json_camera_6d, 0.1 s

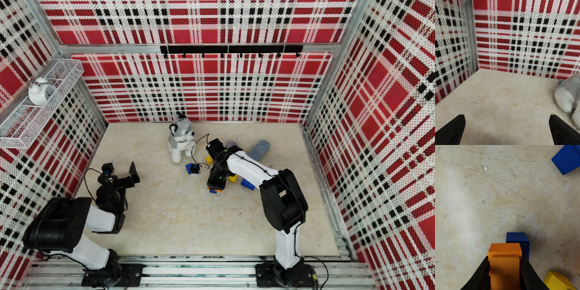R -21 170 908, -31 56 77, 20 -75 63, 29. L -401 92 890, -18 -74 64, 98 -18 6, 95. Camera 887, -1 -63 -78
{"right": {"position": [-0.021, 0.170, 0.908], "rotation": [-0.928, -0.352, -0.121, 0.201, -0.748, 0.633], "gripper": 0.029}, "left": {"position": [-0.401, 0.092, 0.890], "rotation": [-0.072, -0.643, -0.763, 0.981, -0.183, 0.062], "gripper": 0.095}}

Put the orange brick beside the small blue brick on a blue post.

{"right": {"position": [-0.016, 0.170, 0.916], "rotation": [-0.927, -0.351, -0.132, 0.197, -0.755, 0.625], "gripper": 0.000}, "left": {"position": [-0.401, 0.092, 0.890], "rotation": [-0.071, -0.643, -0.763, 0.981, -0.182, 0.062], "gripper": 0.095}}
